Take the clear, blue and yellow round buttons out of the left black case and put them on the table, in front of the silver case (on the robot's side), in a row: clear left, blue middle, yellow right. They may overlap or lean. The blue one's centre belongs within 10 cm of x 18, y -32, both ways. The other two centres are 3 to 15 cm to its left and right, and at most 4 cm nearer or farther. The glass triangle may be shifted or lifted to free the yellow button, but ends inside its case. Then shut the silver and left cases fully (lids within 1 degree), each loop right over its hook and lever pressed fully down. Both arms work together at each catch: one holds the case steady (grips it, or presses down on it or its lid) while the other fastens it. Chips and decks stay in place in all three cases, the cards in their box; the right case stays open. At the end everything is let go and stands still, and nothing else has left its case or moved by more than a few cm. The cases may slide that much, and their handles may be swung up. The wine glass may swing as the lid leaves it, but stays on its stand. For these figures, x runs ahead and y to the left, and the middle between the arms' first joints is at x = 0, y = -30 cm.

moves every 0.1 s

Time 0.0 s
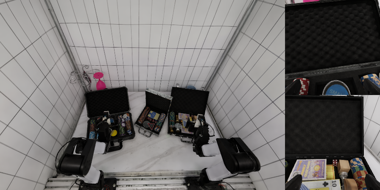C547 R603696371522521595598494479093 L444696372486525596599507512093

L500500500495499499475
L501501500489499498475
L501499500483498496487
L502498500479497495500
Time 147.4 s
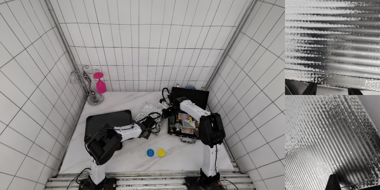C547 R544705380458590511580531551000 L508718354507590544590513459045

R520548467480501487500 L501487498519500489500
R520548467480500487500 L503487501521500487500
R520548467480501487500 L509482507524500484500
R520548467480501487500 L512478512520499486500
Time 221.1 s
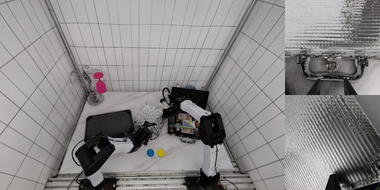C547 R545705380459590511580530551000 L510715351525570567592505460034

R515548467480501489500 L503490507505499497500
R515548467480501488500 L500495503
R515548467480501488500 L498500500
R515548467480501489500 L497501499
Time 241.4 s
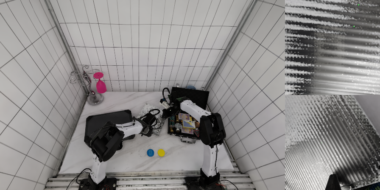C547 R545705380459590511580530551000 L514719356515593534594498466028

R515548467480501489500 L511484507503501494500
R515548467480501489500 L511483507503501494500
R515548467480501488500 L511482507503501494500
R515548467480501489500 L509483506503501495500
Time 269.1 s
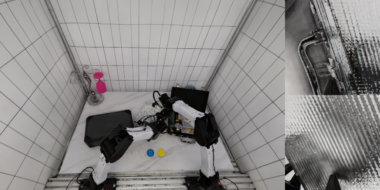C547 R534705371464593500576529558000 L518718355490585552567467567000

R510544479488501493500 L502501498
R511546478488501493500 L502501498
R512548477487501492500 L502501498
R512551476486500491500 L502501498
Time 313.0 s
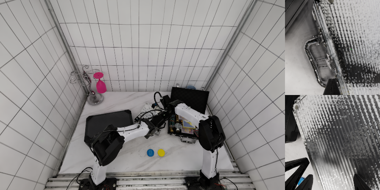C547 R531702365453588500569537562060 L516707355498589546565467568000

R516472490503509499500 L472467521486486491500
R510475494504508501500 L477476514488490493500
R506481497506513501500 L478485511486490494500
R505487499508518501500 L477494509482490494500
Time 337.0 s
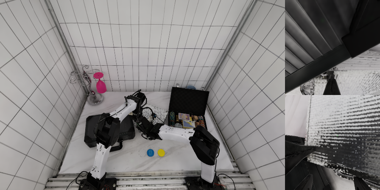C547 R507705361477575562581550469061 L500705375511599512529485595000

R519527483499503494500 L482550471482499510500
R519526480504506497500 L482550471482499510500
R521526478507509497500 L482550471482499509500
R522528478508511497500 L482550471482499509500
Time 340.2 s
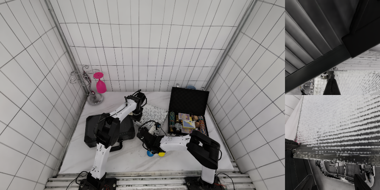C547 R512711355485562577575558468061 L500705375511599512529485595000

R496505505 L482550471482499509500
R495505506 L482550471482499510500
R494503507 L482550471482499510500
R493502508 L482550471482499510500
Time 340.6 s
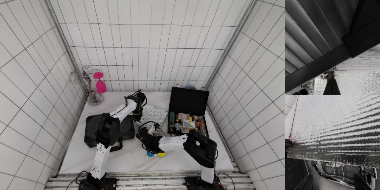C547 R511714355485562577575558468061 L500705375511599512529485595000

R494501507 L482550471482499509500
R495499505 L482550471482499509500
R497500503 L482550471482499510500
R498500502 L482550471482499509500
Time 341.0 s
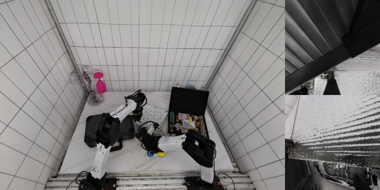C547 R510714356485561578575559469061 L500705375511599512529485595000

R498500502 L482550471482499510500
R498500502 L482550471482499510500
R498500502 L482550471482499509500
R498500501 L482550471482499509500
L482550471482499510500
L482550471482499510500
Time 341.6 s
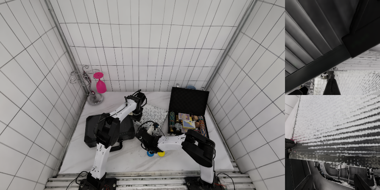C547 R509714356484561578575559469061 L500705375511599512529485595000

L482550471482499509500
R497500502 L482550471482499509500
R495500503 L482550471482499510500
R494500503 L482550471482499510500
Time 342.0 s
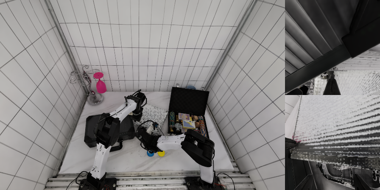C547 R508714357484561577575559469061 L500705375511599512529485595000

R495501502 L482550471482499510500
R494500503 L482550471482499509500
R493500503 L482550471482499509500
R494500502 L482550471482499509500
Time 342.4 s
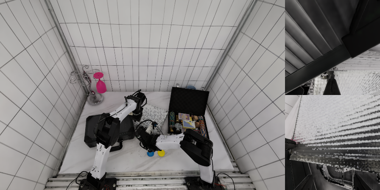C547 R508714358485562577576557469061 L500705375511599512529485595000

R494500501 L482550471482499509500
R494499501 L482550471482499509500
R494499500 L482550471482499509500
R494499500 L482550471482499510500
R494499500500499503500 L482550471482499510500
R495499501 L482550471482499509500
R495499501 L482550471482499509500
R494499500 L482550471482499510500
R494498500 L482550471482499510500
R494497500 L482550471482499509500
R495496501 L482550471482499509500
R495494501 L482550471482499509500
R495493500 L482550471482499509500
R495493500 L482550471482499510500
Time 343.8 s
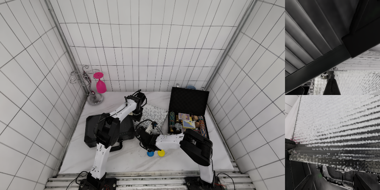C547 R508714358486562577576557468061 L500705375511599512529485595000

R495491500 L482550471482499509500
R495490500501500503500 L482550471482499509500
R495489499501500503500 L482550471482499510500
R495488500501500503500 L482550471482499510500
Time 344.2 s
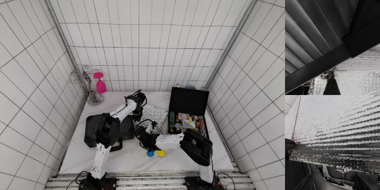C547 R508714358486562577576556468061 L500705375511599512529485595000

R495487500501500503500 L482550471482499509500
R495486500501500503500 L482550471482499509500
R496485500502500503500 L482550471482499509500
R496484500502500504500 L482550471482499510500
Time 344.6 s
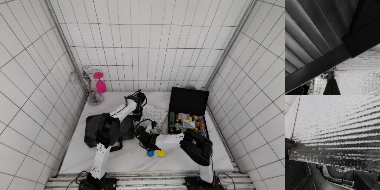C547 R507714358486563576577556468061 L500705375511599512529485595000

R496484500502500504500 L482550471482499510500
R496484500502500504500 L482550471482499509500
R496484500502501504500 L482550471482499509500
R496484500502501504500 L482550471482499509500
R496484500502500504500 L482550471482499510500
R496484501502500504500 L482550471482499509500
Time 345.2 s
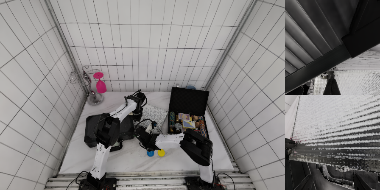C547 R507714358486563576576556468061 L500705375511599512529485595000

R496485500502500503500 L482550471482499509500
R496486501502500503500 L482550471482499510500
R496489501502500503500 L482550471482499510500
R496492501502500502500 L482550471482499509500
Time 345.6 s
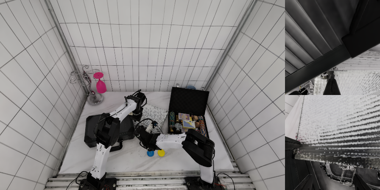C547 R507712357485563576576557468061 L500705375510599512529485595000

R496494502 L482550471482499509500
R497495503 L482550471482499509500
R497495503 L482550471482499509500
R497496503 L482550471482499510500
R497496503 L482550471482499509500
R497496503 L482550471482499509500
R497496503 L482550471482499510500
R498495503 L482550471482499509500
R498494504 L482550471482499509500
R498493505 L482550471482499509500
R499492505 L482550471482499509500
R499492506 L482550471482499510500
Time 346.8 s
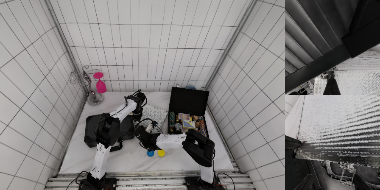C547 R507712357485563576576556468061 L500705375510599512529485595000

R500491507 L482550471482499510500
R500491508 L482550471482499509500
R500490509 L482550471482499509500
R500490508 L482550471482499509500
R499491507502500502500 L482550471482499509500
R498491506502500502500 L482550471482499510500
R498491506502500503500 L482550471482499510500
R498491506502500503500 L482550471482499509500
R499491507502500503500 L482550471482499509500
R498491506502500503500 L482550471482499509500
R498491506502500502500 L482550471482499509500
R499490507502500503500 L482550471482499509500
R499489507502500503500 L482550471482499509500
R499489507502500503500 L482550471482499509500
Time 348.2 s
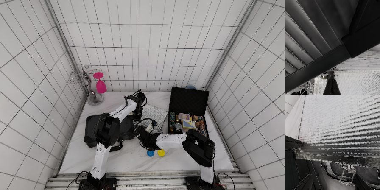C547 R507711357485563576576556468061 L500705375510599512529485595000

R499488507502500502500 L482550471482499510500
R499489507 L482550471482499509500
R499489507 L482550471482499509500
R500490507 L482550470482499509500
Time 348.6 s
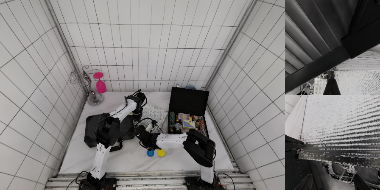C547 R507710357485563576576556468061 L499705375510599512529485595000

R500491507 L483550470482499509500
R500492507 L482550470482499509500
R500492507 L482550470482499509500
R499493507 L483550470482499509500
R500493507 L483550470482499509500
R500493507 L483550470481499509500
R500494507 L483550470481499509500
R500494507 L483550470481499509500
R500494507 L483550470481499509500
R500494507 L483550470481499509500
R500494507 L483550470481499509500
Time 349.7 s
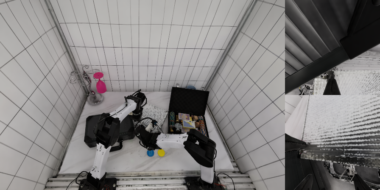C547 R507709358485563576576557468061 L499705376510599513529485595000

R500495507 L483550470481499509500
R500495507 L483550470481499509500
R500495506 L483550470481499509500
R501495506 L483550470481499509500
R501495506 L483550469481499509500
R501495506 L483550469481499509500
R501496506 L483550469481499509500
R501496506 L483550469481499509500
R501497506 L483550469481499509500
R501497506 L483550469481499509500
R501497506 L484550469481499509500
R501497506 L483550469481499509500
R501497507 L483550469481499509500
R502497508 L483550469481499509500
R502497509 L483550469481499509500
R503498510 L484550469481499509500
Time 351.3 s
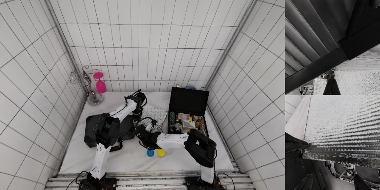C547 R507708358485562577576557469061 L499705376510599513529485595000

R503498510 L483550469481499509500
R503498510 L484550469481499509500
R503499508 L484550469481499509500
R502500507 L484550468480499508500
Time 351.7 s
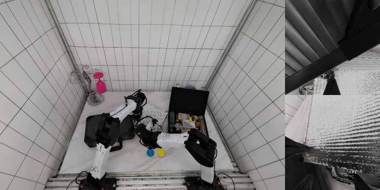C547 R507708359485562577575558469061 L499705376510599513529484595000

R501501505 L484550468480499508500
R501501505 L484550468481500508500
R501502504 L484550469481499509500
R501502504 L483550469481499509500
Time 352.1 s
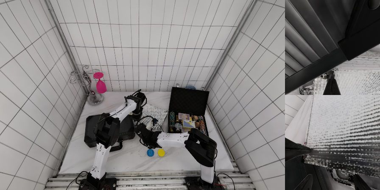C547 R507707360485561578575558469061 L499705376510599513529484595000

R501502503 L484550468480499508500
R508511498497499496500 L484550468480500508500
R513518494495500493500 L484550468481500509500
R512517494496500493500 L484550468481500509500
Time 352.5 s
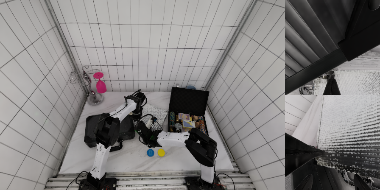C547 R504704363480558579571564471061 L499705376510599513528484595000

R512517493496500494500 L484550468481500509500
R511516492496500494500 L483550468481499509500
R509513494496500495500 L483550469481499509500
R505507496498500497500 L484550468481500509500
